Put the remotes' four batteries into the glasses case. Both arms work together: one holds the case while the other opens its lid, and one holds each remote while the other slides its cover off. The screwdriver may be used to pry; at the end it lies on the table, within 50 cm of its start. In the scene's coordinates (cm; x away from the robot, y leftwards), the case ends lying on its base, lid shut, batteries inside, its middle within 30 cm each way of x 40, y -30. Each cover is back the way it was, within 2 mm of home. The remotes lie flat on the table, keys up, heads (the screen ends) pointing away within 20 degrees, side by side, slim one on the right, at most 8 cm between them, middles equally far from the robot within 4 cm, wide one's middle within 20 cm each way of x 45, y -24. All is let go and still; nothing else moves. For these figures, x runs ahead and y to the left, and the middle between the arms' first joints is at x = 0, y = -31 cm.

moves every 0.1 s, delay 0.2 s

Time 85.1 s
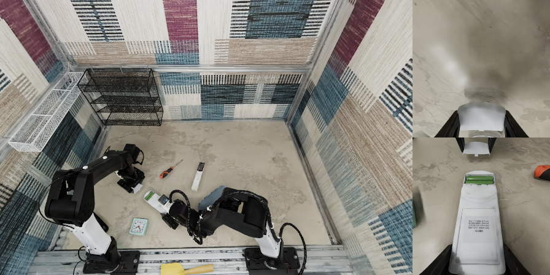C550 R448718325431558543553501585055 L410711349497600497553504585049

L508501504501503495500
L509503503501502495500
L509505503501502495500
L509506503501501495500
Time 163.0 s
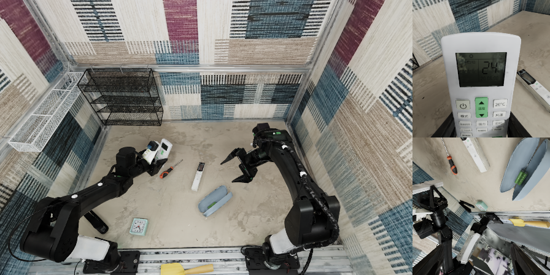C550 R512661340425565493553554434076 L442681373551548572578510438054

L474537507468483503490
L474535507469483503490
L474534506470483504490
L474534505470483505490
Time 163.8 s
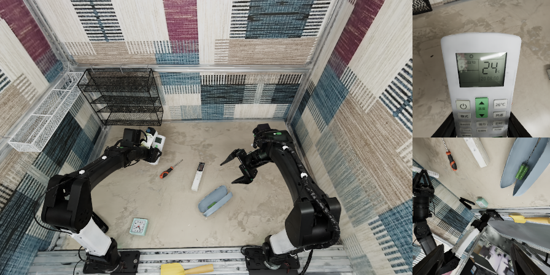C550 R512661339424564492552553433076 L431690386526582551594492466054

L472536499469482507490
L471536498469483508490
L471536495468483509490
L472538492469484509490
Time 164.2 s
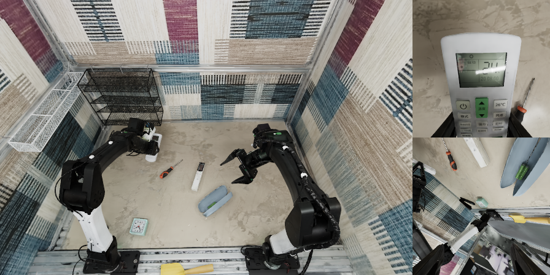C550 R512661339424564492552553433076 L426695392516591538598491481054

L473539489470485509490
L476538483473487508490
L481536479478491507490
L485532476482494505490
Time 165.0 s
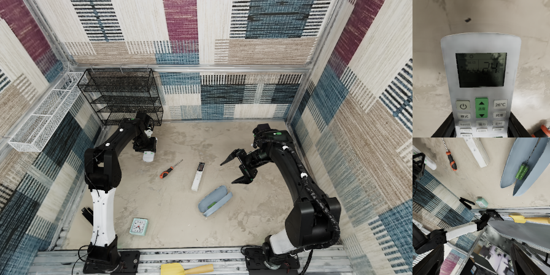C550 R512661339424564492552554434076 L420704396503599515600497498054

L490532484489497502490
L490534483489497502490
L490531483489497502490
L491527483489497502490
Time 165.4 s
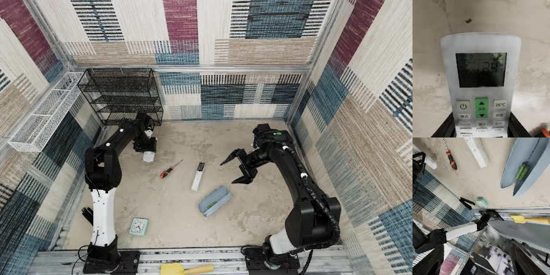C550 R512661339424564492552554434076 L419707397503599515600498499054

L491524483490497502490
L491523483490498502490
L492522483490498502490
L492522483490498502490
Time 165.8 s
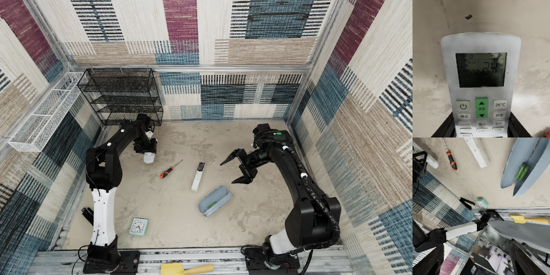C550 R512661339424564492552554434076 L419708397502599514600498499054

L492520484491498502490
L494515485492498502490
L497507491495499501490
L500500496
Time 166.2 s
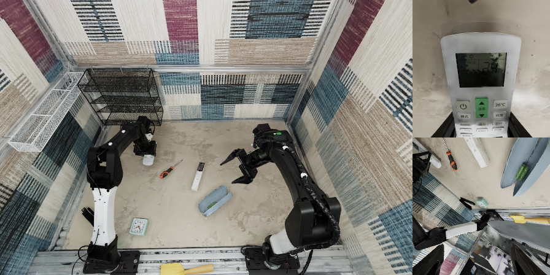C550 R512661339424564492552554434076 L417713393500600506600500501054

L501498499
L501498501
L501498502
L501498502
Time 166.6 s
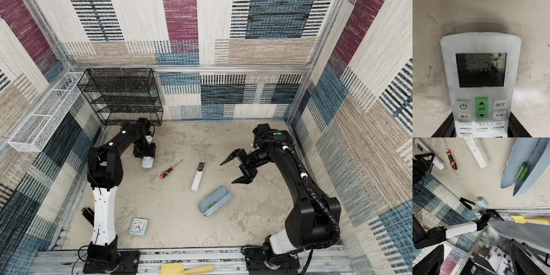C550 R512661339424564492552554434076 L417713392500600505600500502054

L501498502
L501498502
L501498502
L501498502
L501498502
L501498502
L501498502
L501498502
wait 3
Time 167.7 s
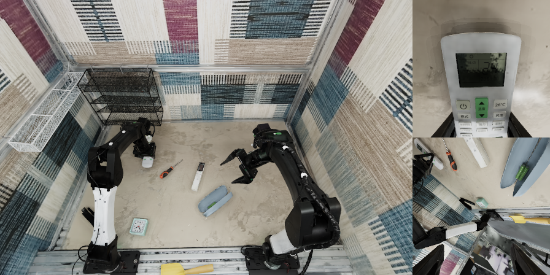C550 R512661339424564492552554434076 L417713393500600505600500502054

L501504499
L501507499
L500507499
L500510499
L500513498
L500513497
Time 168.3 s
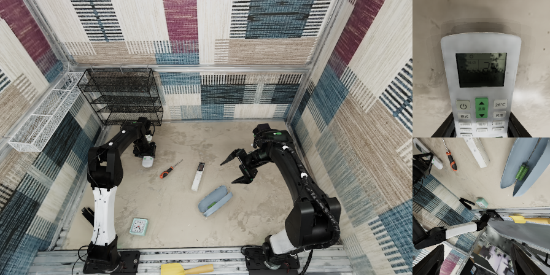C550 R512661339424564492552554434076 L417713393500600507600500502054

L500516496
L500518495
L500516495
L500517495
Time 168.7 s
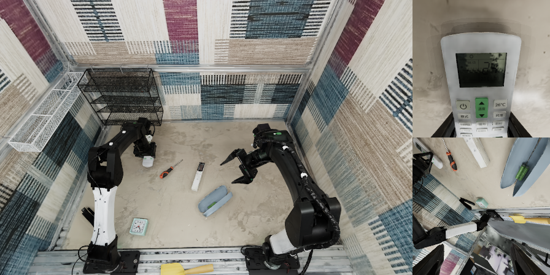C550 R512661339424564492552554434076 L417714394500600507600500502054

L500518496
L500518496
L500500500500500500490
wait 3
L500501500500500500515
L500501500500500500515
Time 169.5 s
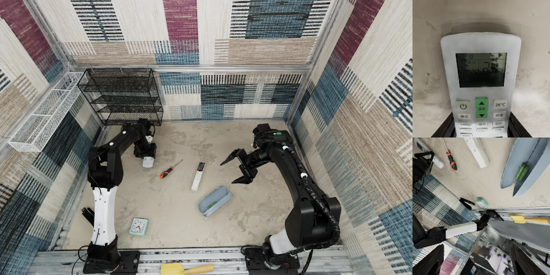C550 R512661339424564492552554434076 L417715393500600507600500502054

L500501500500500500511
hold
hold
hold
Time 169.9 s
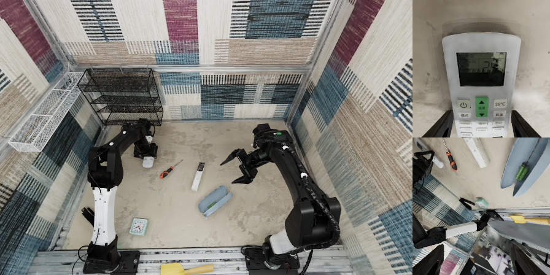C550 R512661339424564492552554434076 L417715393500600507600500502067

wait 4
L501483496
L502465492
L513460485500501500489
L524457480501502500489
L530460478502503500494
L536472475501504500500
L536485472499503500500
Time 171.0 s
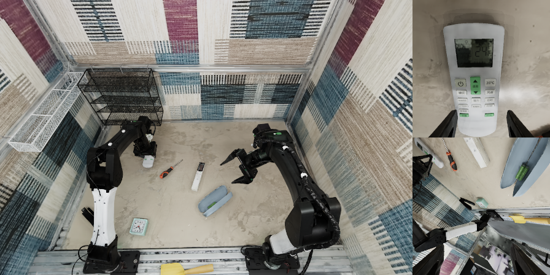C550 R512661339424564492552554434076 L422706390501600507600499500057

L534492472498502501500
L534492474499502501500
L535488476501502501500
L535486477502502500500
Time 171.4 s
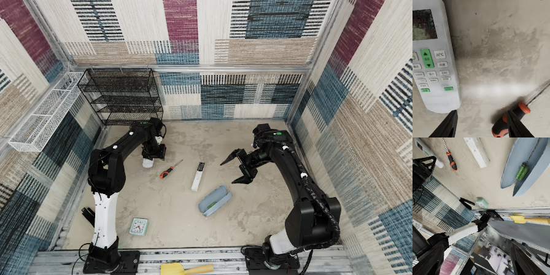C550 R512661339424564492552554434076 L435705383501600504600500494057

L535485478503502500500
L535487479502503500500
L534488478502503500500
L534489478502503500500
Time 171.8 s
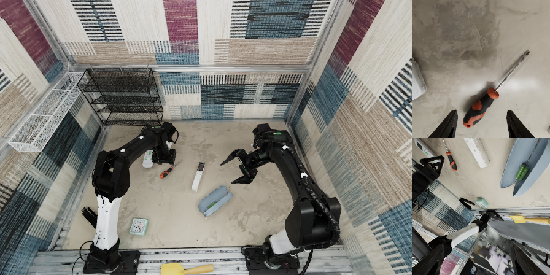C550 R512661339424564492552554434076 L448704376501600504599500489057

L534488477502502500500
L534488478502502500500
L534487478502502500500
L534487479502502501500
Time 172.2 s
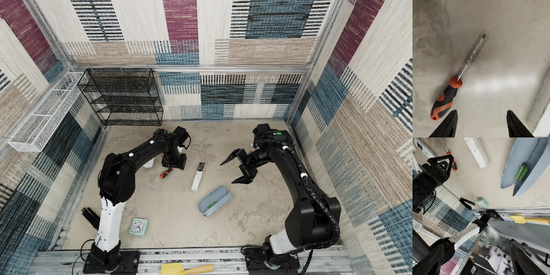C550 R512661339424564492552554434076 L461704369501600504599500483057

L532487481502502501500
L522488488
L516494489500500501500
L511498489
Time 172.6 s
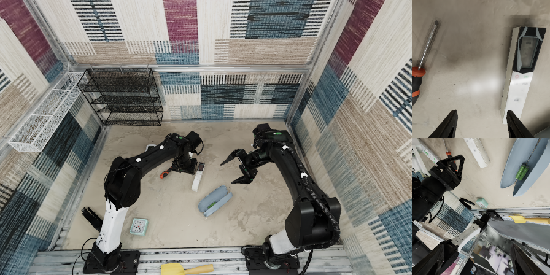C550 R512661339424564492552554434076 L475701362503600507597499478057

L511500490499500502500
L510501491
L510501490499501503500
L508501492
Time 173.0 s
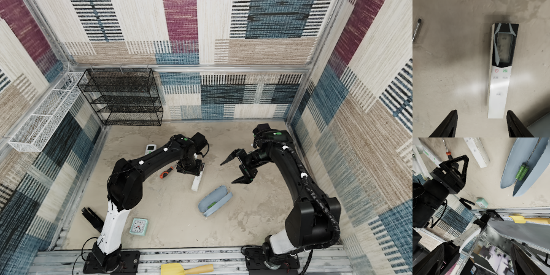C550 R512661339424564492552554434076 L478701361503600506597499478057

L505501494
L503501494
L504501494499500502500
L504500494
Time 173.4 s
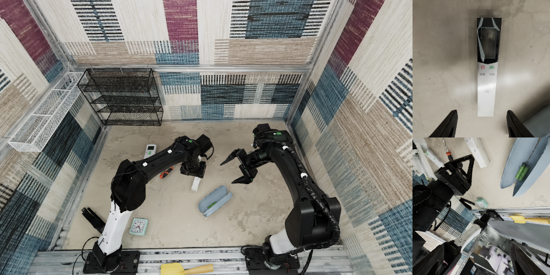C550 R512661339424564492552554434076 L482701359502600506597499477057

L502500495
L500501496
L498501497
L498501498
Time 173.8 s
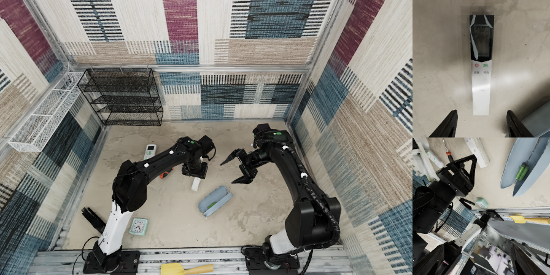C550 R512661339424564492552554434076 L483701358502600506597499477057

L498501498
L498501498
L498501498
L499500498
hold
